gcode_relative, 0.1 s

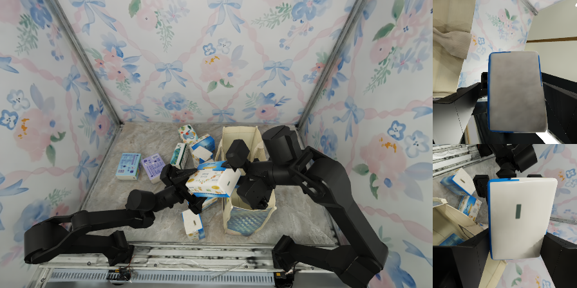R 145 -84 408, 31 74 -60, 29 53 80, 52. L 150 -6 349, 20 -85 49, 28 53 80, 86. Camera -126 -51 867, 63 1 -77, 3 -100 1

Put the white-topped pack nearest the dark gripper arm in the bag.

T1 G91 G1 X1.4 Y-2.3 Z0.4 A-0.2 B0.6 C-1.4 S11.2
T2 G91 G1 X-0.7 Y2.1 Z-1.4
